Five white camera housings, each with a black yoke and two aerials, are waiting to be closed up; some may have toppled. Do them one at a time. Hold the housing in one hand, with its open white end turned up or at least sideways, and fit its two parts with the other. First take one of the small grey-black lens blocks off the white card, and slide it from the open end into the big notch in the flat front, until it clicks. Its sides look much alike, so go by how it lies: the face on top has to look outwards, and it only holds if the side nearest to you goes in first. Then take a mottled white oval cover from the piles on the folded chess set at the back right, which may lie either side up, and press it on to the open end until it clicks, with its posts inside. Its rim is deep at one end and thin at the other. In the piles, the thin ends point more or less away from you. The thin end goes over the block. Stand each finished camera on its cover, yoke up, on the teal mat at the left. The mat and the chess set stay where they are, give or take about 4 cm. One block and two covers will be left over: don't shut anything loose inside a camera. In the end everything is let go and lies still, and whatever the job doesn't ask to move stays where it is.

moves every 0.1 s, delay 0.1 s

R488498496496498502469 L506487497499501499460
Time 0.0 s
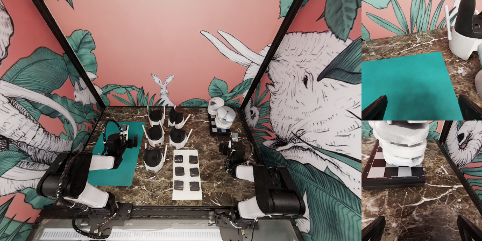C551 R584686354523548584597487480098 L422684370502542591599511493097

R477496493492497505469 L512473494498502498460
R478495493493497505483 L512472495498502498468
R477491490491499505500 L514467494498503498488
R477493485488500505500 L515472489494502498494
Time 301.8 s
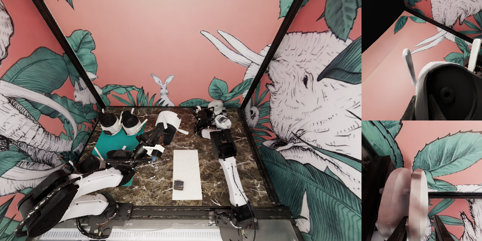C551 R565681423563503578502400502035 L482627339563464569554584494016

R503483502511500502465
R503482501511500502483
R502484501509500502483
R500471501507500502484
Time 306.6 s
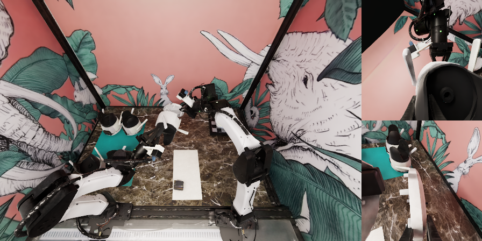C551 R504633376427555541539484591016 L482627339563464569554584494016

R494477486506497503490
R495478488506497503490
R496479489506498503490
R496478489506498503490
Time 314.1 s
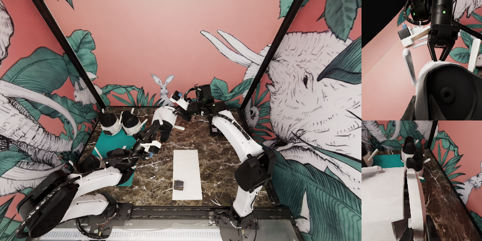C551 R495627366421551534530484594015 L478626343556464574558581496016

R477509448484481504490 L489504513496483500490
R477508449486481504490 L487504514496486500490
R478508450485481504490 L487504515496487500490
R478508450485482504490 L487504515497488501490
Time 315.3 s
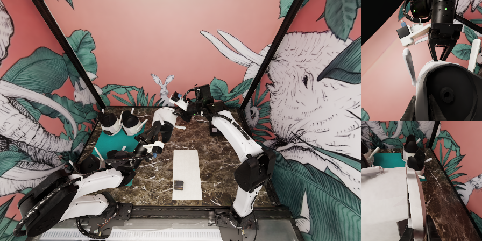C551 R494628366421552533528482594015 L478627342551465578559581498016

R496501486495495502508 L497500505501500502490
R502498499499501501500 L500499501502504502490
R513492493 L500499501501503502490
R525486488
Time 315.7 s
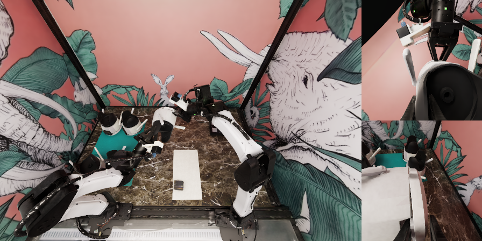C551 R494628365421552532527483595025 L478627343553464577558581498016

R537484490498502501500
R547481494500505501500
R546481497501506501500
R544485498500506500500 L497498506495500500490
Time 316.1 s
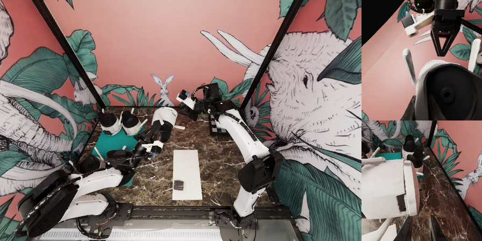C551 R504624366421551534531485594025 L478627343553465577558581497016

R543491499499507500500 L493495511491499500490
R533494498499505500500 L493494511491499500490
R529492498500505500500 L485488515487497499490
R525490497500504500500 L479489518481496498490
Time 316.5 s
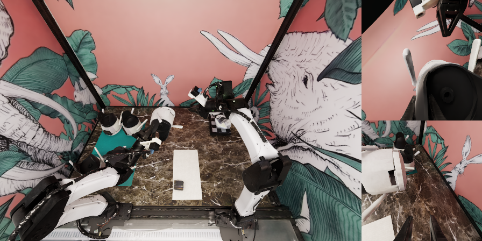C551 R516623369424552540538485591025 L475627346552471581558581492016

R518491495500503500500 L469490518477494498490
R512490494 L464492516476493498490
R506490493 L471501512478495500490
R504490493 L471507509478496500490
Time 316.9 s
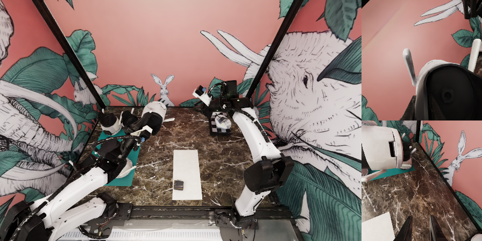C551 R521623370425552541540487591025 L463620351543482588562577485016

R504489493 L470508507478496500490
R504489493 L464502505479494500490
R504490494 L461492502482493498490
R503492496 L461489499484494498490
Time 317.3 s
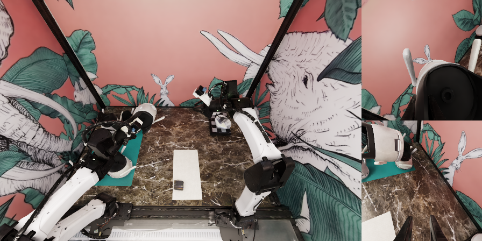C551 R521622369425552541540486591025 L450622355535502594563573475016

R502496498 L461491498484494498490
L474496497487497498490
R500504501 L475497497486498498490
R500503501 L473497497485497497490
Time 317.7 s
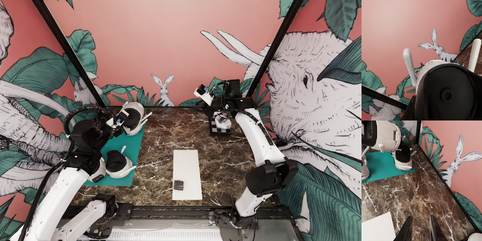C551 R522620367425551542540485590025 L436619355525513596568569473016

R500503501 L466493499484496496490
R500503501 L462494501483494495490
R500503501 L463500501481495494490
R500503501 L471505500482497494490
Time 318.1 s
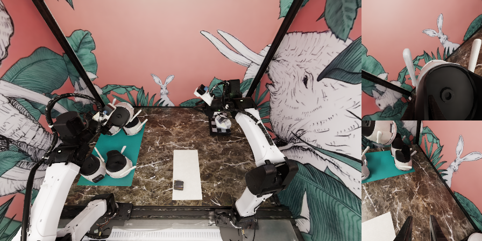C551 R522620367425551542540485590025 L422616356516526595572562471016

R500503501 L472510500480498492490
R500503501 L472512501478498491490
R500503501 L480510501482500493490
R500503501 L481515501481500492490
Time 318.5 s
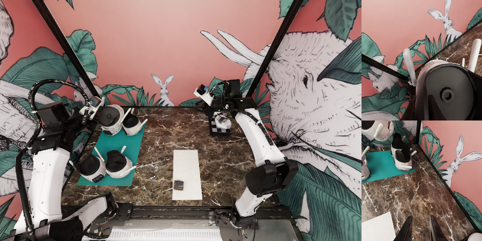C551 R522620367425551542540485590025 L408617358510542590580551468016

R500503501 L483521499478501490490
R500503501 L480525501475500488490
R500503501 L480531501474500487490
R500503501 L489538497472501486490
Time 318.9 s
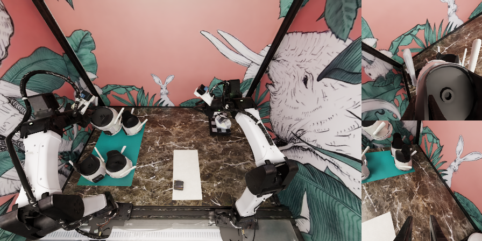C551 R522620367425551542540485590025 L398621360509557582585538464016

R500503501 L495541494471502485490
R500503501 L502544492471503486490
R500502501 L506547490471503486490
L511551487472504488490
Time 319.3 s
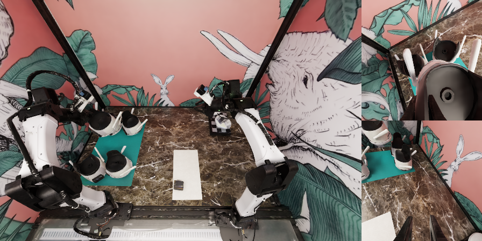C551 R522620367425551542540485590025 L393632362514574566589519459016

L513553486473504489490
L513547485477504492490
L513547486483504494490
L514550487488504495490
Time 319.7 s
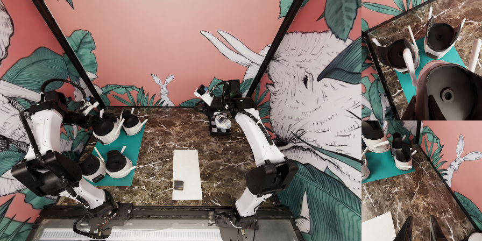C551 R522620367425551542540485590025 L392646361520584550590504457016

L514555487490504495490
L512548489493504496490
L511536493497504498490
L510527495499504498490
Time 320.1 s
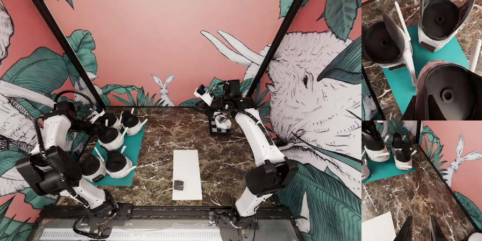C551 R522620367425551542540485590025 L393662359523587543590498457016

L511522494498504498490
L511517493498504498490
L512515492497503498490
L513514490496503497490
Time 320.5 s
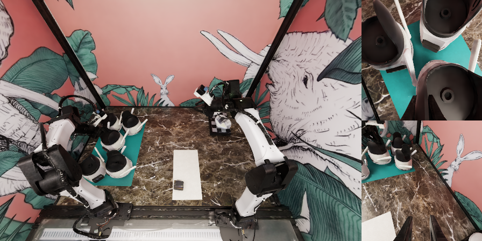C551 R522620368425552542540485590025 L392669360522587545590500457016

L513513489496503497490
L514513488496504497490
L514511488495504496490
L514510488495504496490
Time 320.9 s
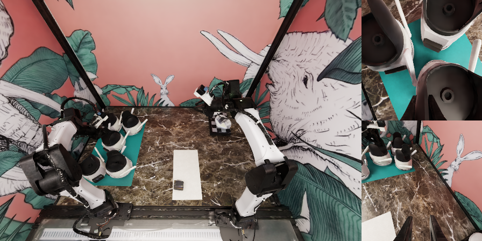C551 R522620368425552542540485590025 L392672361521586546590501457016

L514510488495503496490
L514511488495503496490
L515510487494504496490
L514507487494504496490
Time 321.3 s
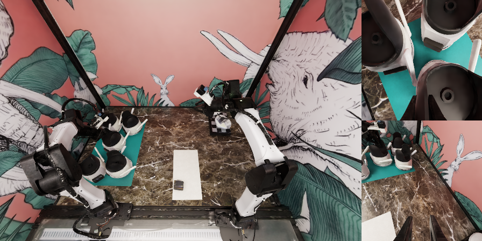C551 R522620368425552542540485590025 L392674361521586546590501457016

L514506487494504496490
L514506487494503496490
L514506487494503496490
L514506487494503496490
L513506487494503496490
L511506488494502496490
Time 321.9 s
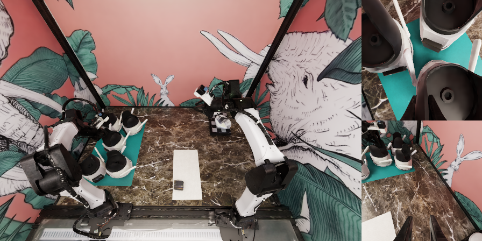C551 R522620368425552542540485590025 L393674361521586546590502456016

L509506489495501496490
L507505491496501496490
L505505493497500497490
L504504495497500497490
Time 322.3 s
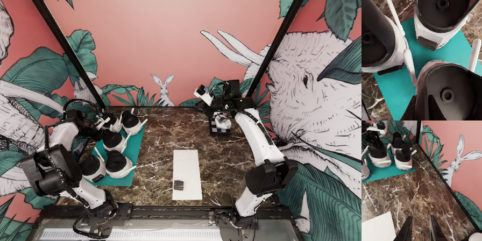C551 R522620368425552542540485590025 L395674359523587544589499454016

L503504497
L502503497
L501503498
L501503498
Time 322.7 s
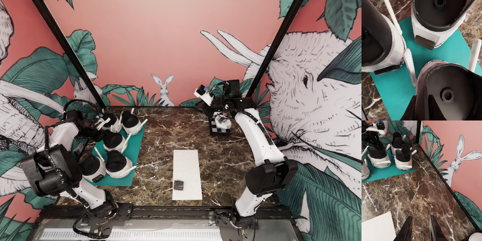C551 R522620368425552542540485590025 L395674359524587543589498454016

L501503499
L501503499
L501503499
L501503499
L500503499
L500502499
L500502499
L500502499
L500502499
L497502499499499501531
L493502499499499503531
L493501500500499503524
L488497507504499506500
L484484507506499507500
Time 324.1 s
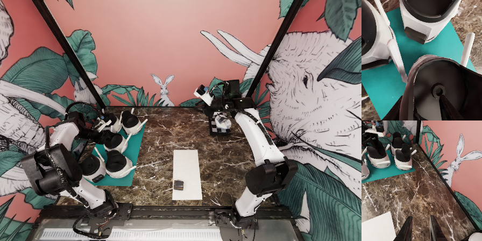C551 R522620368425552542540485590025 L398676355529589537588490454046

L481473503507499508500
L479461497507499508500
L476450493508499508500
L477447494509500509500
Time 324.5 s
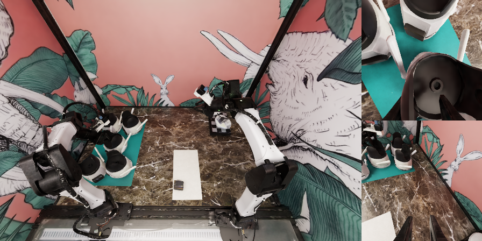C551 R522620368425552542540485590025 L397674352530589534589488456046

L479449496510501510500
L483462501509501510500
L485474504509501509500
L485481508509501510500
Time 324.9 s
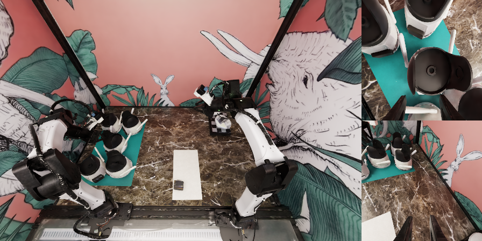C551 R522620368425552542540485590025 L395664348530589535589487456046

L483481510510500510500
L482481512510500511500
L482481513511500511500
L483483513510500511500
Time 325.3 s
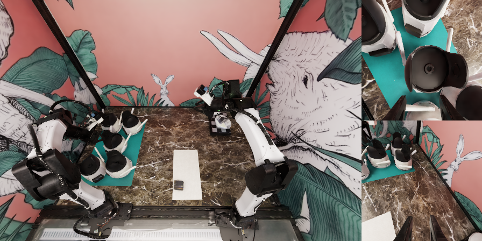C551 R522620368425552542540485590025 L395663347531589535589487455046

L486487510508500509500
L489493508505499507500
L493499505502499504500
L496502502
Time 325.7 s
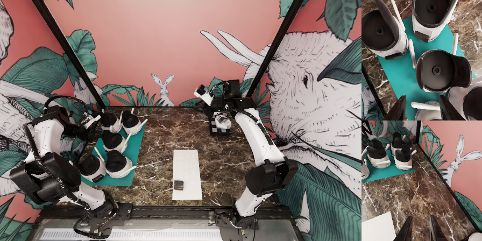C551 R522620368425552542540485590025 L392659350524588542589497454046

L499502500
L500502499
L501502499
L502502499
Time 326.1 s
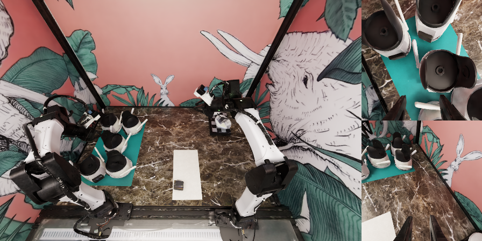C551 R522620368425552542540485590025 L391659350522588542589499455046

L501502499
L501502499
L502502499
L502502499
L501502499
L501502499
L501502499
L501502499
L501502499
L501502499
L501502499
L501501499
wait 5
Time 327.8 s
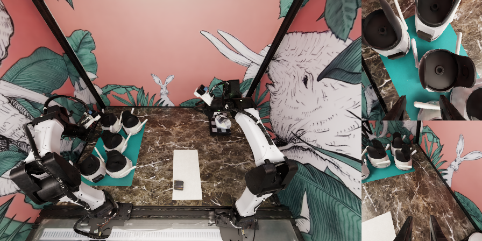C551 R522620368425552542540485590025 L391659350523588542589498455046

hold
hold
hold
hold
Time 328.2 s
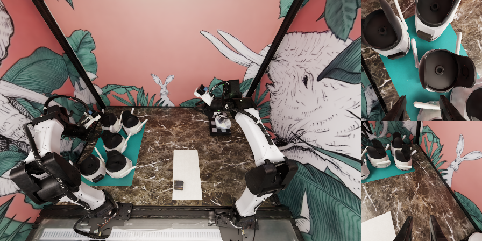C551 R522620368425552542540485590025 L391659350523588542589498455046

done
